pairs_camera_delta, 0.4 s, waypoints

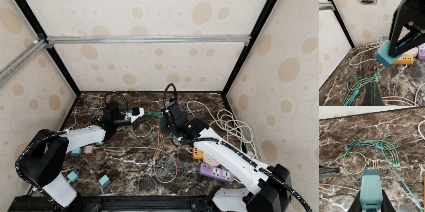R 35 79 688, -22 -3 97, 97 6 22, 25. L -51 61 719, 97 -7 25, 17 90 -40, 0. Camera 798, 0 -64 -77

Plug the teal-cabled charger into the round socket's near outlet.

R: position x=+130 y=+37 z=-3 rotation rx=-15.1 ry=+19.8 rz=+17.2 grip=-25 | L: position x=+69 y=+15 z=-10 rotation rx=-22.6 ry=-5.7 rz=-2.7
